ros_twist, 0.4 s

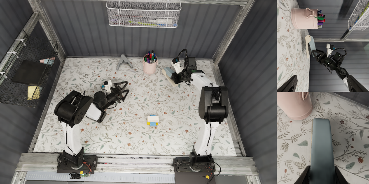R 520 -239 83, 56 28 -78, 45 -89 1, 38. L 396 66 131, 69 -73 3, -1 3 100, 82. Camera -155 -9 940, 54 1 -84, 2 -100 1

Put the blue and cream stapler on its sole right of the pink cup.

right_twist: {linear: {x: 0.067, y: -0.056, z: -0.053}, angular: {x: -0.03, y: 0.05, z: -0.10}}
right_gripper: {position: 0.009}
left_twist: {linear: {x: 0.000, y: 0.000, z: 0.000}, angular: {x: 0.00, y: 0.00, z: 0.00}}
left_gripper: {position: 0.082}
